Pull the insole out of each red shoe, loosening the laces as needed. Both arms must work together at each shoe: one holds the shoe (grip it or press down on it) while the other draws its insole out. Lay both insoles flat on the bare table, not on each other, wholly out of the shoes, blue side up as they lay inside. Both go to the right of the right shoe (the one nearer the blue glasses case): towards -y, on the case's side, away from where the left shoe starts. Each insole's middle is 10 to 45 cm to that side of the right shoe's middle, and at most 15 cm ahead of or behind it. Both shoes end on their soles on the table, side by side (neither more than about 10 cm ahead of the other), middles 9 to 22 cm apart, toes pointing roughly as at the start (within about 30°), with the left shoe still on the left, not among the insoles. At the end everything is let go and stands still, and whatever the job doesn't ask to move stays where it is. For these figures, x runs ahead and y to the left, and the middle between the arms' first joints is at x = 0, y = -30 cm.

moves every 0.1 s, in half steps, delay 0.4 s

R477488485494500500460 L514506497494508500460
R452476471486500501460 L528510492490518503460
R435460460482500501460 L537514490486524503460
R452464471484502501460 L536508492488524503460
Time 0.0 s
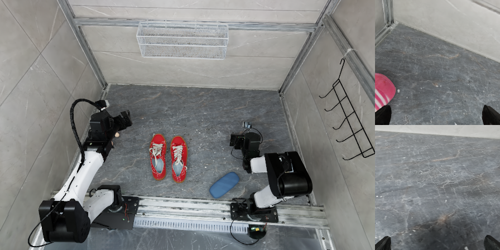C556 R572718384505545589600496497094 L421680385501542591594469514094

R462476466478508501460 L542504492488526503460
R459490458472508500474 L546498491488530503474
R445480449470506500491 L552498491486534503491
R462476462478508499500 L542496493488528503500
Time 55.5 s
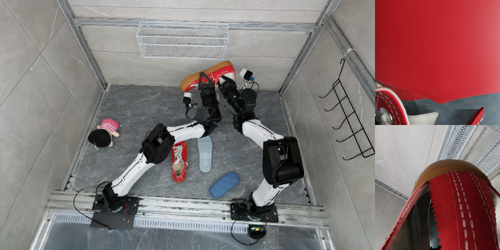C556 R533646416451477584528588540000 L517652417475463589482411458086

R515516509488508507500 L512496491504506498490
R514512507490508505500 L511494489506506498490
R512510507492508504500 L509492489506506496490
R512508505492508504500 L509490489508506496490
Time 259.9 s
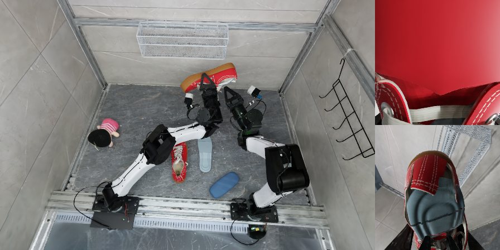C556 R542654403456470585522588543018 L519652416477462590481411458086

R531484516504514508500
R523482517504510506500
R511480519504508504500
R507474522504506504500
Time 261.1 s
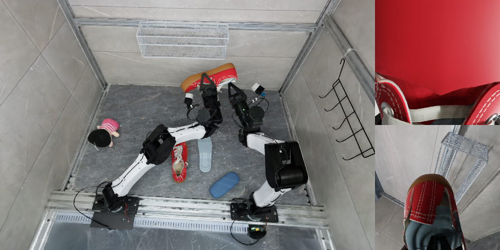C556 R546652408463467586521588543006 L519652416477462590481411458086

R498470502
R498466498
R500466498
R500466496
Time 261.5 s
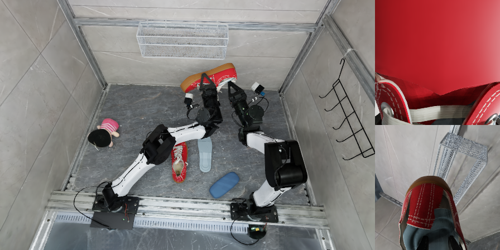C556 R546652408463467587521588542021 L519652416477462590481411458086

R500468498
R500466498504504500500
R500468498506504500500
R500468498506504500500
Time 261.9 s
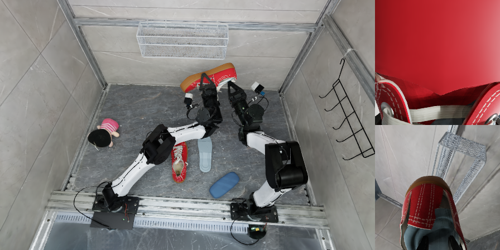C556 R546652408463469587521589541021 L519652416477462590481411458086

R500470496506502500500
R500474496506502500500
R500482496
R498488498
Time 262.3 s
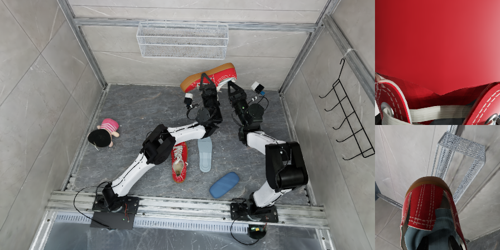C556 R546651409464469588522589540021 L519652416477462590481411458086

R498494498
R498496498
R498498498
hold
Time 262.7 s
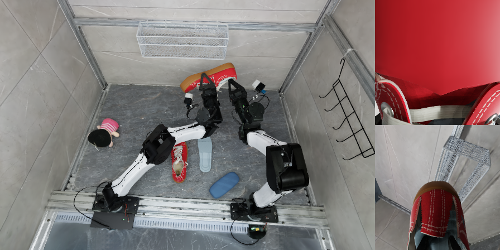C556 R546648409465468588523588541021 L519652416477462590481412457086

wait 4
R498496496500500502506
R496494496500500502506
R488496495500498498500
R482502495498496496500
R474508496496494492500
R468512496493492490500
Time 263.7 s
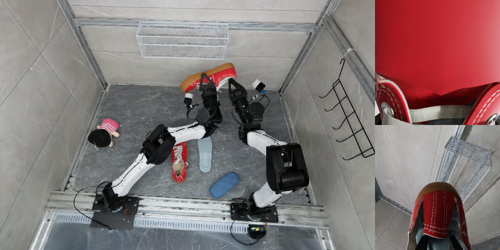C556 R546648408465467588522588542027 L519652416477462590481412458086

R464516496491490488500
R464518496491490488500
R470516496491490490500
R474514502487492491500
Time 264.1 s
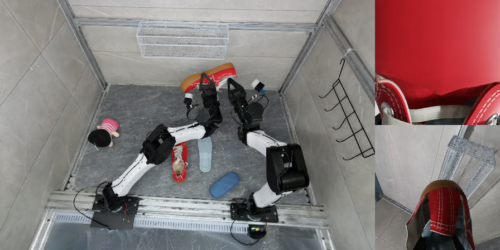C556 R544647408464467587523588542027 L519652416476462590480412458086

R480512505483496491500
R481510509479498489500
R483510511477502489500
R485510513475504491500 L504500500
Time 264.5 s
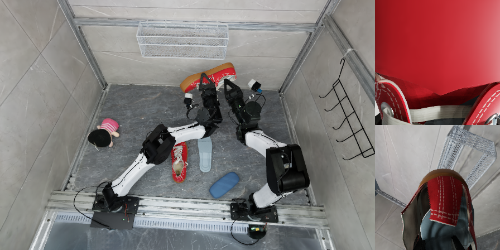C556 R541648408462471588525588540027 L519652416476462589480412458086

R489510515475504491500 L506500498
R491510511482504493500 L510498495
R494508504488502497500 L512498493
R496506500494500498500 L512498493
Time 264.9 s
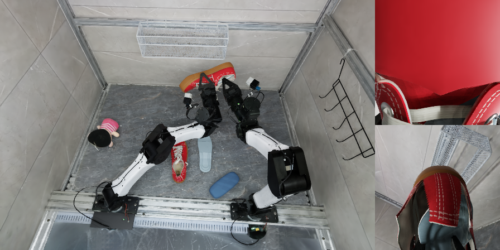C556 R539649409461481590529590532027 L518652417475462589481412457086

R494504498 L510498493
R494500498 L508496494
R494500498 L506498494
R494498498 L504496496
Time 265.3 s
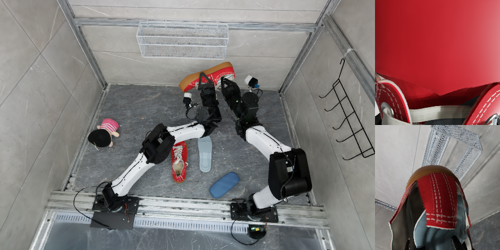C556 R539650411463488592532591525027 L518653417475463589482411458086

R494498498 L502496498
R494498498 L502496498
R494498498 L502496498
R494498498 L502498498
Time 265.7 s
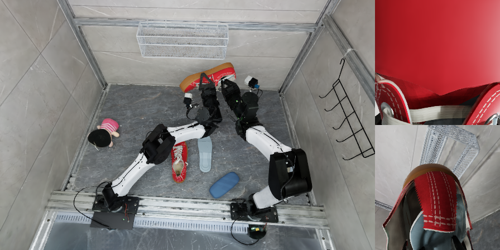C556 R539650411463489592532592524027 L518653417476463590482411458086

R494498498 L502496498
R496498498 L502498498
R496498498
R496498498
hold
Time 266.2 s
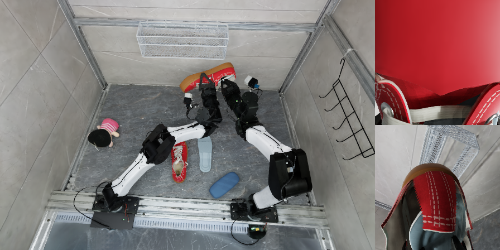C556 R539650411463489592532592524027 L518653417476463590481411458086

hold
R498500498490502499495
R498500496482506497495
R500502496472508498500
R504506498468512498500
R506508500468514498494 L506502502
R508506500468514500494 L506502502
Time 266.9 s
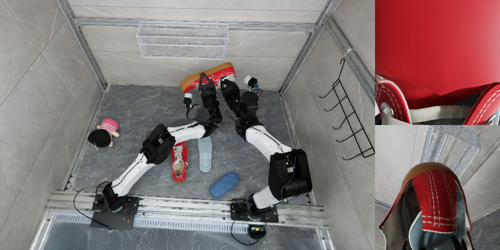C556 R538650410463492592533592521022 L518652416475462589480412457086

R508508500468516502500 L506502502
R508508500468516504500 L506502502
R510508501470516504500 L506502502
R508506502472516504500 L508502502
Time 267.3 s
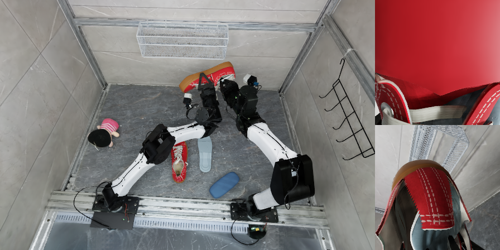C556 R538650410466507594536593506016 L517652416475462589479412457086

R506504504480512505500 L506502502
R504502506490510505500 L504502502
R503502510496506506500 L502506504
R501500512500504506500 L500504504
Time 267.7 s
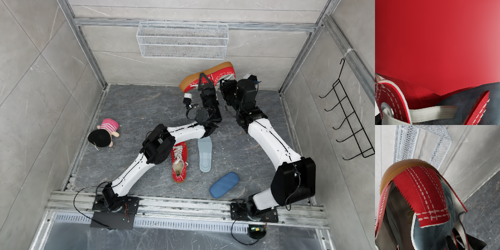C556 R538651408472524593538592487016 L518652416475461589479413456086

R499498512502504506500 L498504504
R497498512 L498504504
R497496510 L498502504
R497494510
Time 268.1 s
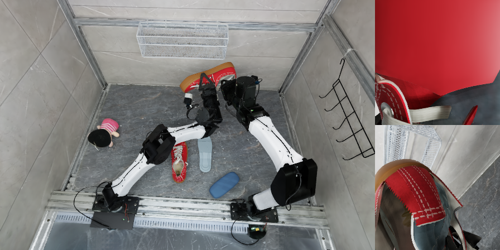C556 R539651408474528593537591483015 L519652416476462589479412457086

R496492508
R496490506
R498490502
R498490502 L500498496
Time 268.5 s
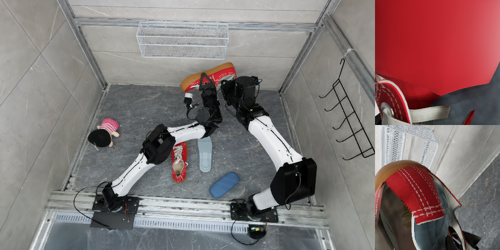C556 R540652408476528593535592481015 L519652417477462590481411458086

R498492500 L500498496
R498492500494502498494 L500498496
R498492500484502497494 L502498494
R500496498476504495500 L502498494
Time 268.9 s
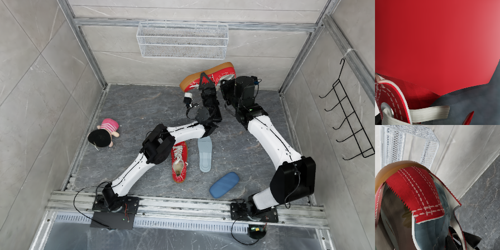C556 R539652409475528593535592482015 L518652417476462590481411458086

R504500494472506496500 L504498492
R505498490472508498500 L507498490
R505498490472508498500 L507498490
R506496492480506499500 L507500490
R506496494490504501500 L509500489
